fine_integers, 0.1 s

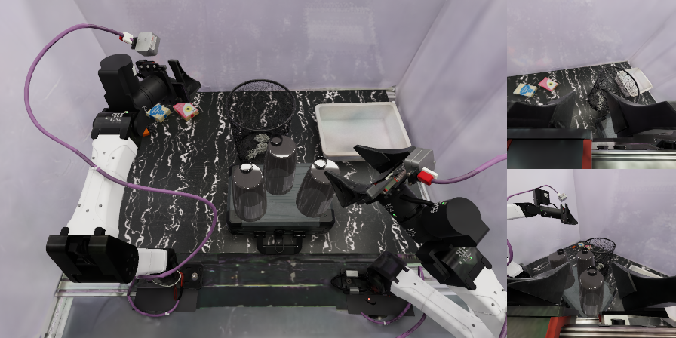R 177 -142 379, 72 65 25, 67 -74 0, 91. L 415 235 369, 90 -39 -20, -33 -90 28, 66. Camera -124 31 855, 50 3 -86, 3 -100 -2
17695,-14172,37880,-15280,-5917,-19709,9087,41492,23502,36878,21399,-1313,16414,6606

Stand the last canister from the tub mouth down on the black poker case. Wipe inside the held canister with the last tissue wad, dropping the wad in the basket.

17697,-14141,38170,-15182,-5913,-19695,9120,41496,23501,36896,21380,-1323,16441,6598
